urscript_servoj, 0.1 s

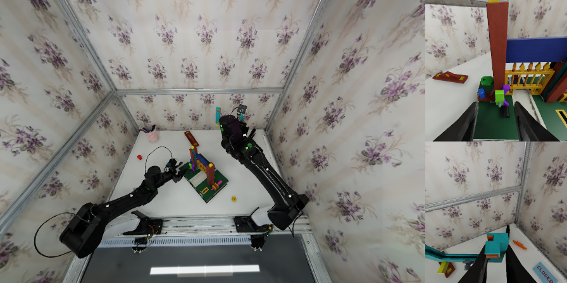R joints 36 82 99 -37 58 21, 364 -210 452, 91 -38 -18, -40 -92 -7, 21. L joints -27 67 19 35 20 7, 286 95 167, 66 -72 -21, -74 -67 -5, 51. Camera -128 -71 883, 65 -1 -76, -2 -100 0
servoj([0.6250, 1.4379, 1.7255, -0.6505, 1.0045, 0.3631]) # right
rq_move(190) # right
servoj([-0.4709, 1.1621, 0.3293, 0.6088, 0.3526, 0.1176]) # left
rq_move(100) # left

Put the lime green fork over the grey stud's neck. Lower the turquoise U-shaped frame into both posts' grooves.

rq_move(255) # right
servoj([-0.4961, 1.0505, 0.4141, 0.4151, 0.3190, 0.2754]) # left
rq_move(98) # left
